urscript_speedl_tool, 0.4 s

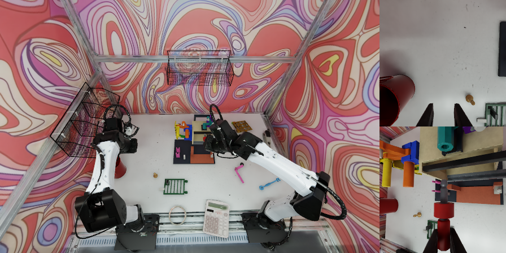R 84 628 412, -42 75 51, 88 47 2, 12. L -292 690 426, 4 91 41, 100 -5 2, 22. Camera 890, 1 77 64, 100 -1 0

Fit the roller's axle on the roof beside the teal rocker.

speedl(in_tool([0.027, 0.001, 0.017, 0.00, -0.01, -0.01]), a=5) # right
rq_move(255) # right
speedl(in_tool([0.000, 0.000, 0.000, 0.00, 0.00, 0.00]), a=5) # left
rq_move(191) # left
